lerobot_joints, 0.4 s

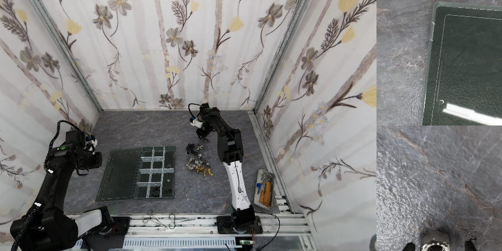R joints 13 143 126 -64 -6 -36, 502 -167 23, 12 14 -98, 76 -65 0, 39. L joints 16 67 59 -64 3 5, 238 365 162, 32 5 -95, 16 -99 0, 20. Camera -130 -74 887, 64 0 -77, -1 -100 0
{"right_j1.pos": 12.8, "right_j2.pos": 143.1, "right_j3.pos": 125.7, "right_j4.pos": -63.8, "right_j5.pos": -6.4, "right_j6.pos": -35.9, "right_grip.pos": 42, "left_j1.pos": 16.2, "left_j2.pos": 66.8, "left_j3.pos": 59.3, "left_j4.pos": -63.6, "left_j5.pos": 3.1, "left_j6.pos": 4.7, "left_grip.pos": 22}

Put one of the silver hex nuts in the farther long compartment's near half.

{"right_j1.pos": 12.7, "right_j2.pos": 143.8, "right_j3.pos": 125.7, "right_j4.pos": -63.9, "right_j5.pos": -6.5, "right_j6.pos": -36.4, "right_grip.pos": 43, "left_j1.pos": 16.2, "left_j2.pos": 66.8, "left_j3.pos": 59.3, "left_j4.pos": -63.6, "left_j5.pos": 3.1, "left_j6.pos": 4.7, "left_grip.pos": 21}
